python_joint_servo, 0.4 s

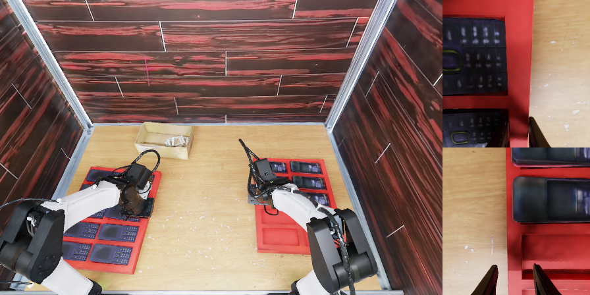R joints 20 89 52 -28 7 21, 333 -209 61, 43 2 -90, -5 -100 -4, 36. L joints -20 93 54 -42 -1 -16, 280 201 31, 14 -4 -99, -9 -100 3, 19. Camera -109 -79 879, 63 1 -77, 0 -100 -1
right.servo_j([0.343, 1.552, 0.902, -0.486, 0.122, 0.366])
right.gripper.move(0.036)
left.servo_j([-0.354, 1.625, 0.941, -0.733, -0.010, -0.271])
left.gripper.move(0.019)

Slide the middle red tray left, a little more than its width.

right.servo_j([0.356, 1.554, 0.900, -0.475, 0.136, 0.372])
left.servo_j([-0.335, 1.611, 0.922, -0.705, -0.012, -0.268])
left.gripper.move(0.000)
